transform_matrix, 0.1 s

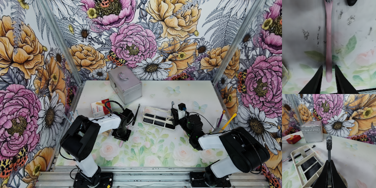R 353 -143 148, 89 42 -17, 43 -90 1, 6. L 229 170 13, 0 0 -100, -31 -95 0, 30. Camera -140 55 883, 65 0 -76, 0 -100 0
right matrix: 0.149 0.432 0.890 0.353 0.086 -0.902 0.424 -0.143 0.985 0.013 -0.171 0.148; gripper: 0.006
left matrix: 0.950 -0.314 0.005 0.229 -0.314 -0.950 0.000 0.170 0.005 -0.001 -1.000 0.013; gripper: 0.030

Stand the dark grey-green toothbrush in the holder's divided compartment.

right matrix: 0.147 0.425 0.893 0.350 0.070 -0.905 0.419 -0.142 0.987 0.001 -0.163 0.144; gripper: 0.022
left matrix: 0.948 -0.319 -0.011 0.227 -0.319 -0.948 0.008 0.171 -0.013 -0.004 -1.000 0.012; gripper: 0.031
